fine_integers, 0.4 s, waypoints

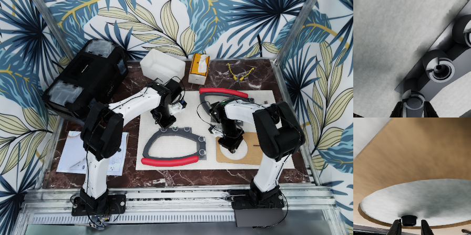R 208 -251 22, -29 -29 -91, 72 -70 0, 23. L 317 46 62, 0 -5 -100, -82 -58 3, 24. Camera -114 6 887, 49 -1 -87, -4 -100 -1
20786,-25052,2215,26923,11360,-5857,2340,31731,4623,6231,27538,-14265,324,2436

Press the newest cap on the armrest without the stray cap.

20795,-25049,2224,26925,11360,-5850,2438,31290,5291,6221,27893,-14289,-262,2318
